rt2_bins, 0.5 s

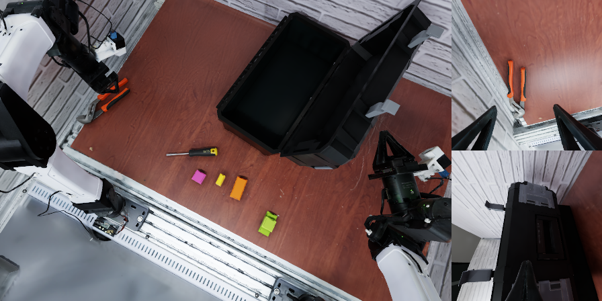R 434 -245 227, 83 56 -2, -2 0 -100, 0. L 305 476 115, 4 -5 -100, -31 -95 4, 84. Camera 143 3 754, 20 10 -97, 44 -90 -1

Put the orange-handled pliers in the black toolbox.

0 128 128 128 128 128 128 255 125 144 116 135 130 125 14
